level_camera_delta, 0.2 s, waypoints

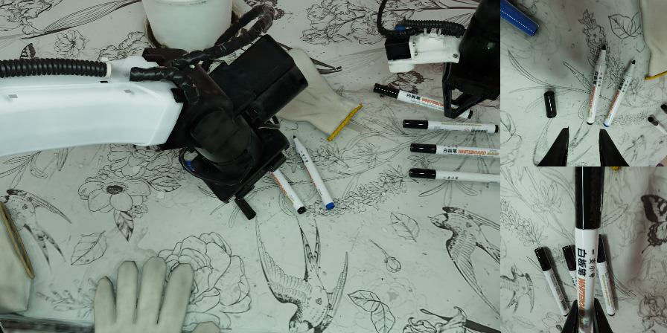R 277 628 466, -9 99 -14, 30 17 94, 12. L 9 628 359, 27 94 23, 73 -35 58, 28. Camera 703, 0 86 51, 100 0 0

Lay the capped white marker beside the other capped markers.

R533513531507485495488 L482520489485504519500
